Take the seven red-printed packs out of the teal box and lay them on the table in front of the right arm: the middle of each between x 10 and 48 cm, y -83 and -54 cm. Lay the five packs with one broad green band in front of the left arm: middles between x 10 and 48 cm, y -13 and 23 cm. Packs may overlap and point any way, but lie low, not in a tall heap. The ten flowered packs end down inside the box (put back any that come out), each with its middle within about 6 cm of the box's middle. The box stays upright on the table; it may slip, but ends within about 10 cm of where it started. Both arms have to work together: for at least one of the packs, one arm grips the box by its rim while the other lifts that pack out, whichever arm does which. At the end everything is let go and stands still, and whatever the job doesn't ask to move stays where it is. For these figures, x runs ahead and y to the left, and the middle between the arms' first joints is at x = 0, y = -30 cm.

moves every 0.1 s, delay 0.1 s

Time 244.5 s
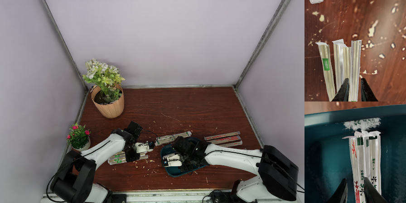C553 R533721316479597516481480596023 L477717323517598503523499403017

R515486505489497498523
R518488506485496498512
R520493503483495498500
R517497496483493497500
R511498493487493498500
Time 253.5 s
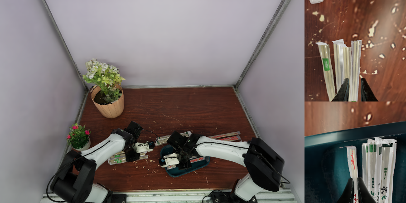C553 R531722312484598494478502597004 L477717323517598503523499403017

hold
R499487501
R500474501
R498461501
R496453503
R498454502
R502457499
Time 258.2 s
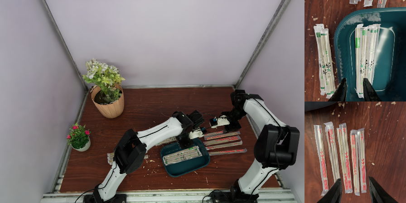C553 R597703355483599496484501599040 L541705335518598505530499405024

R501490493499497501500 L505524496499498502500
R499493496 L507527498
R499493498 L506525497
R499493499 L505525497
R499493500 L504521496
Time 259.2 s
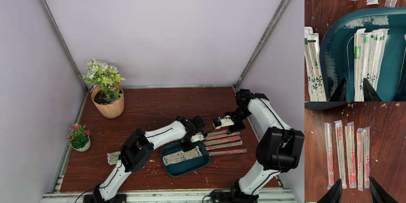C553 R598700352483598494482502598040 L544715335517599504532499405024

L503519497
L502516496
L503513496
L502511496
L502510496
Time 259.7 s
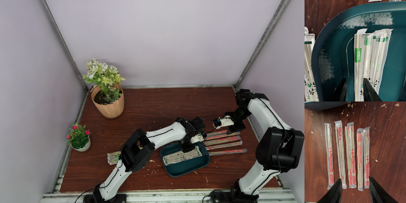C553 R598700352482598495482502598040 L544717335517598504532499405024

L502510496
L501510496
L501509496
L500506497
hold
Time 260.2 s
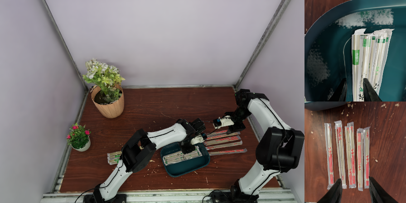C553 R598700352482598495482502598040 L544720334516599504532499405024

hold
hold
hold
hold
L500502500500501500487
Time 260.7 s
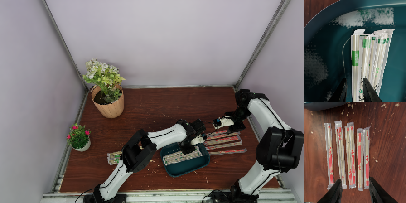C553 R598700352482598495482502598040 L544720334516599504532499405024

L500505500501503500487
L500505500501503500492
L500506500
L501505501
L501506501
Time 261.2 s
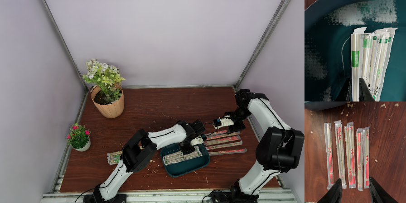C553 R598700352482598495482502598040 L544721334516599505531499405012

L500508500
L500509500
L500509500
L500506500
L500506500
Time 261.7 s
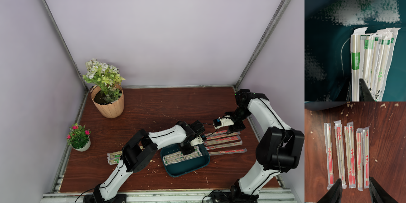C553 R598700352482598495482502598040 L544723334516599505531500405011

L500505500
L500505500
L500505500
L500505500
L500505500
L500505500
L501504498500501501507
L501503496500500501507
L501502496499500500505
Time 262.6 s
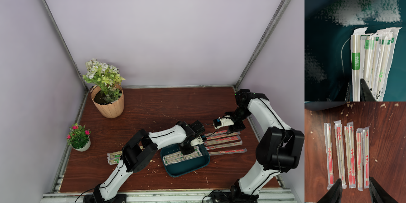C553 R598700352482598495482502598040 L544723335516599506530501405015

L502501494
L502500494
L502499494
L502498494
L502497494
L502495494
L502493494
L501490497
L500487499
L500488499
L501488499
L502489500
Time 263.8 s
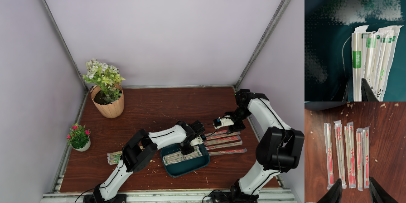C553 R598700352482598495482502598040 L544723335515599506530501405018

L503489501
L503489501
L503489501
L503491500
L501494499
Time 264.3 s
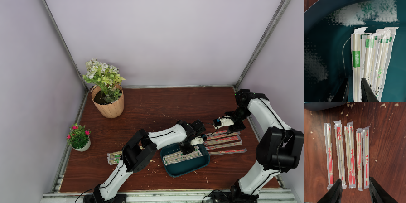C553 R598700352482598495482502598040 L544721335515599505530500405018

L500496500
L500497500
L501498500
L501498501
L501498501
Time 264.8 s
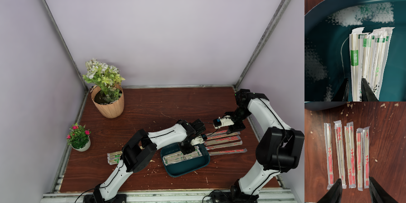C553 R598700352482598495482502598040 L544720334516599504530499405018

L501498501
L501498501
L501498501
L501498501
L501498501
L501498501
L501498501
L501498501
L501498501
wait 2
L500503501501500500491
L500506501501500500491
L500507500500500500495
L498509500
L497511499
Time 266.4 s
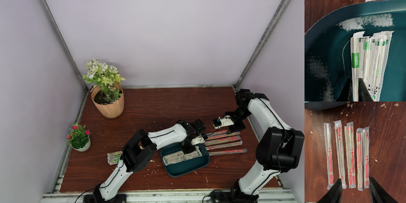C553 R598700352482598495482502598040 L545720335517598505530500405008

L496513498
L495515497
L494517496499501503500
L493519495499501503500
L493517495498500504500
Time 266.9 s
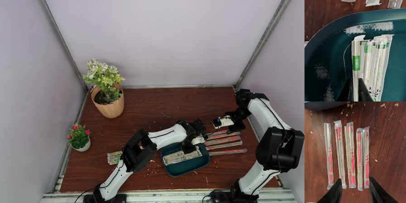C553 R598700352482598495482502598040 L546721335519598506530500404008

L493515496498500504500
L494513497499500503500
L494513497498500503500
L494513497498500503500
L493513497498500504500
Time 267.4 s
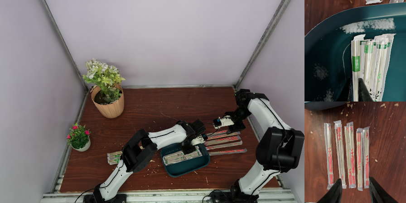C553 R598700352482598495482502598040 L546721335519598506529500404008

L494513496498500504500
L494512496498500503500
L494511497499500503500
L496508498
L496507498
L496507499
L496506497
L497506496
L497506495
L497506495
L497506495499500502506
L497506495499500502506
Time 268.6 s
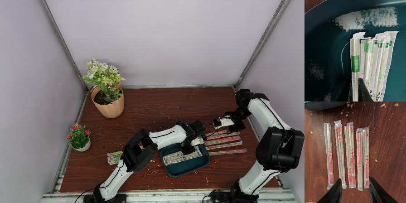C553 R598700352482598495482502598040 L545723335518598505530500404009

L497506495
L497506494
L497506494
L497506494
L497506493
L497506493
L497506494
L497506494
L497506494
L497506493
L497506494
L497506494
L497506494
L497506494
L497506494
L497506493
L497506494
L497506494
L497506494
L497506494498500502507
L497506494498500502507
L497506493
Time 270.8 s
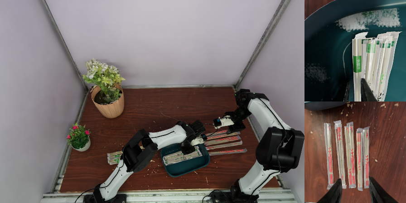C553 R598700352482598495482502598040 L545723335517598506530501405018

L497506493
L497505493
L498504495
L501499498
L501499498
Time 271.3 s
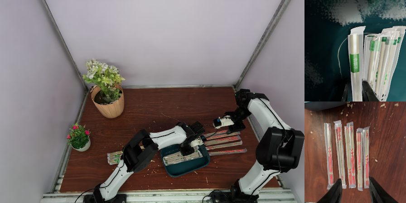C553 R598700352482598495482502598040 L544725334516599505529500404020

L501499498
L502499498
L501499498
L501499498
L502499498
L501499498
L501499498500500500481
L501499498500500500481
L501499499500500500492
L501499499500500500492
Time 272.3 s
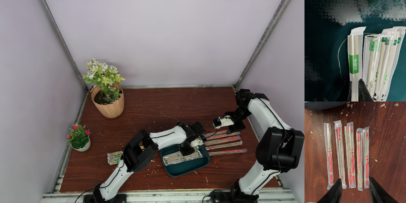C553 R598700352482598495482502598040 L544725334516599505529500404009

L501499499500500500492
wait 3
L501498500
hold
L501499501
L502498501
L502498501
L501484501
L501469502
L502455504
L503446505
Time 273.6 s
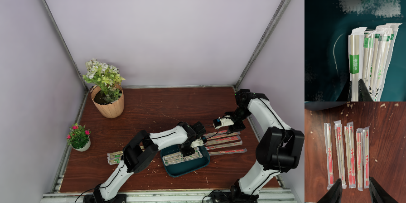C553 R598700352482598495482502598040 L544722332514599503529499404009

L500443504
L497442502
L481455499
L466470495
L457481494
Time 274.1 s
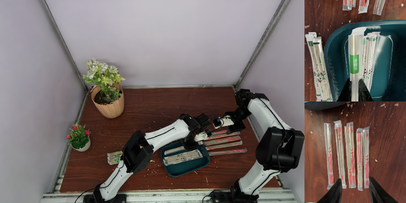C553 R598700352482598495482502598040 L544707332514599503529499404009

L457482497502501496493
L462480505504501493493
L466481506505501492492
L467482506506502492493
L466483504506503492493
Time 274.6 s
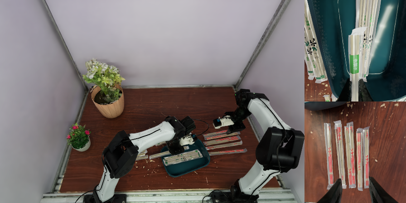C553 R598700352482598495482502598040 L525707326509600499530497405009

L467485503505503493493
L465485503505502493493
L464486503505503493492
L465488502505503494493
L464488502505503494493
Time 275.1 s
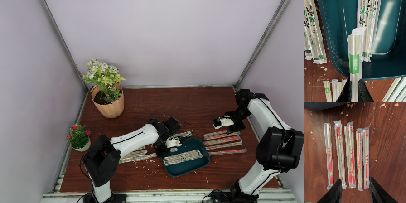C553 R598700352482598495482502598040 L509706323511599500529496404009

L463489501505503494492
L464490500504503494493
L462491499504503495493
L462492499505504495492
L462493498504504496492
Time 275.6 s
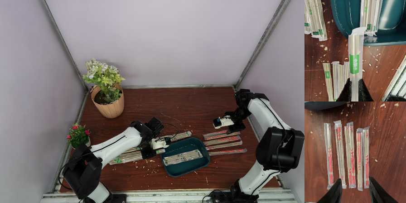C553 R598700352482598495482502598040 L493705321513599500529496404009

L462494497504504496493
L461496496504504496493
L462499494503505497493
L469512495503505497493
L478524496503506497493
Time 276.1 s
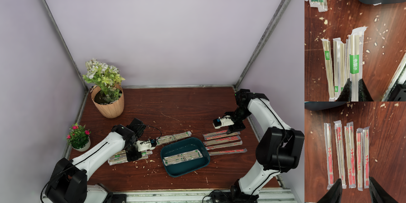C553 R598700352482598495482502598040 L477706318514599501528497404009

L485527497503505497492
L494530503505504496492
L501531509507503495492
L504534510507502495492
L504525511507502496493
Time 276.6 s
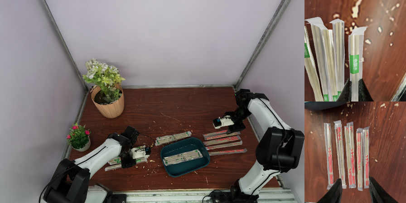C553 R598700352482598495482502598040 L471719314513599497525494403009

L505514513507501496493
L505503514508501495514
L504500511506501496510
L501500507504501497508
L501499505503501498500
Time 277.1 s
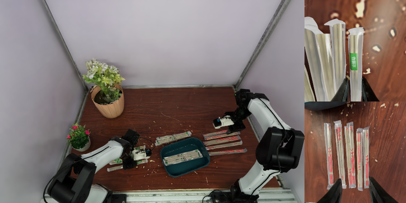C553 R598700352482598495482502598040 L472725316515599500524497403019

L500499504503500498500
L500499504503500498500
L500478503503500498500
L500457503
L502438504502500498530
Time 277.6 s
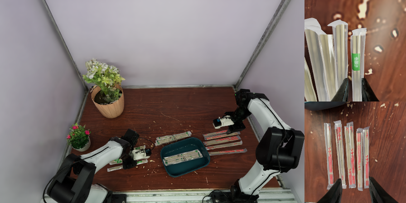C553 R598700352482598495482502598040 L472723316516599502524498403019

L502430503501500499530
L511451504498500501516
L520474505496500502500
L525492506495499503500
L530498512496498502500
